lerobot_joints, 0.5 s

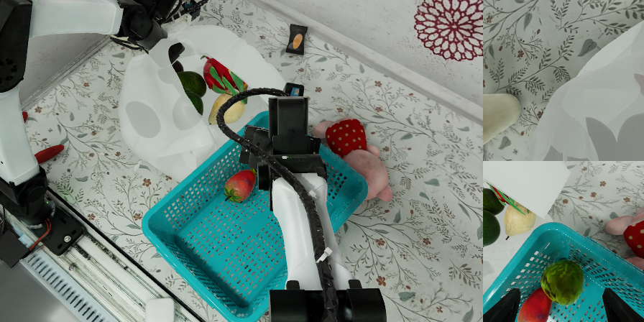R joints 39 101 70 -19 -2 12, 361 -10 126, 50 42 -76, 51 -85 -14, 84. L joints 3 109 72 -25 -10 15, 446 352 66, 46 19 -87, -12 -95 -27, 3. Camera 7 -204 795, 38 30 -88, 62 -79 0
{"right_j1.pos": 38.9, "right_j2.pos": 100.9, "right_j3.pos": 70.5, "right_j4.pos": -19.3, "right_j5.pos": -1.6, "right_j6.pos": 11.9, "right_grip.pos": 90, "left_j1.pos": 2.6, "left_j2.pos": 109.1, "left_j3.pos": 71.8, "left_j4.pos": -25.5, "left_j5.pos": -10.2, "left_j6.pos": 15.4, "left_grip.pos": 3}

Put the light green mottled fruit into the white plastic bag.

{"right_j1.pos": 40.7, "right_j2.pos": 109.8, "right_j3.pos": 62.5, "right_j4.pos": -2.2, "right_j5.pos": -0.1, "right_j6.pos": 14.1, "right_grip.pos": 88, "left_j1.pos": 2.6, "left_j2.pos": 109.1, "left_j3.pos": 71.8, "left_j4.pos": -25.5, "left_j5.pos": -10.2, "left_j6.pos": 15.4, "left_grip.pos": 0}
